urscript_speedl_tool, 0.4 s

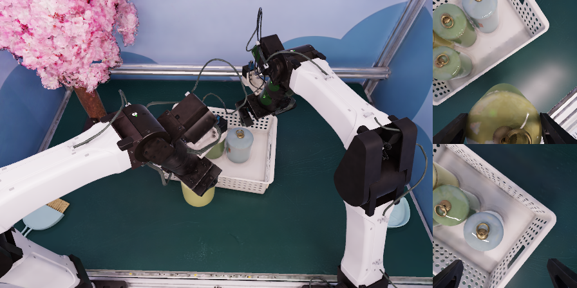R 119 573 525, -14 95 29, 90 0 45, 93. L -36 545 331, 29 91 29, 73 -1 -69, 80. Camera 751, 0 80 60, 100 0 0

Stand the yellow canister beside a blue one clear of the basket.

speedl(in_tool([-0.005, -0.060, 0.121, 0.06, -0.01, -0.17]), a=5) # right
rq_move(0) # right
speedl(in_tool([-0.176, 0.031, 0.061, -0.10, 0.03, 0.27]), a=5) # left
rq_move(148) # left
